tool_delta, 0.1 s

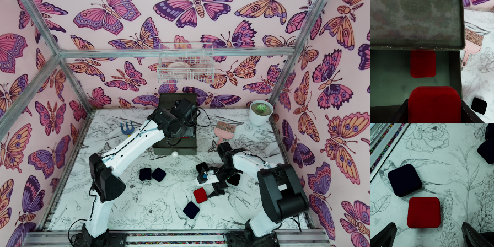R 80 836 319, -63 74 -23, -38 -3 93, 85. L -15 663 507, 15 83 53, 99 -16 -3, 55. Camera 907, -1 77 64, 100 1 0

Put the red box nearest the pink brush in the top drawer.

R505492501502503502501 L501499504501500500459
